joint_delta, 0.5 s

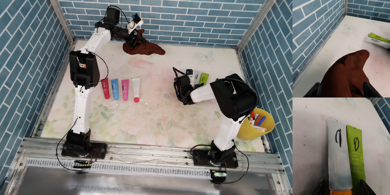R joints 28 108 43 10 49 13, 383 -241 28, 69 -48 -54, -23 -86 46, 48. L joints -9 139 131 -38 52 37, 563 75 201, 29 -85 -44, -94 -34 2, 57. Camera -180 18 830, 51 2 -86, 6 -100 2

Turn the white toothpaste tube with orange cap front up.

R503527506516480497462 L500500500500500500474
